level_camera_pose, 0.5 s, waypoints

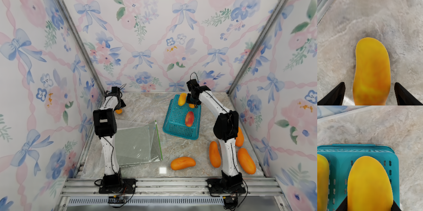R 259 753 649, 15 87 46, 97 -3 -26, 44. L -340 845 660, -24 90 37, 82 -1 57, 76. Camera 882, 0 78 63, 100 0 0
R565688412515587546597497474044 L415711415476590537582499557076

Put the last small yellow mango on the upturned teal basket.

R564687412515586549597497474039 L413716419475589539583498556076
